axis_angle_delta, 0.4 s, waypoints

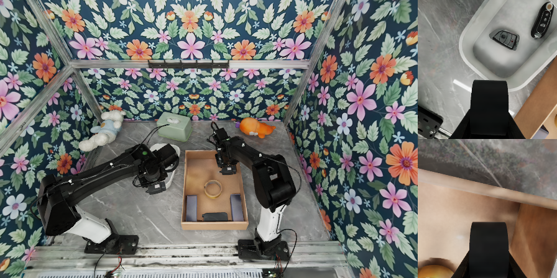R 364 -163 72, 30 -6 -95, 24 -96 14, 34. L 219 153 156, 27 20 -94, 53 -85 -3, 35. Camera -157 -83 882, 64 1 -77, 3 -100 1

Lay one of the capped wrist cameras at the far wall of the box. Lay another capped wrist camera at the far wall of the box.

right position: 1.2 -0.2 -3.3; rotation: -0.28 -0.93 -0.22 3.1; gripper: 0.0
left position: 1.0 -1.3 0.3; rotation: 0.41 0.33 -0.85 5.5; gripper: 0.0
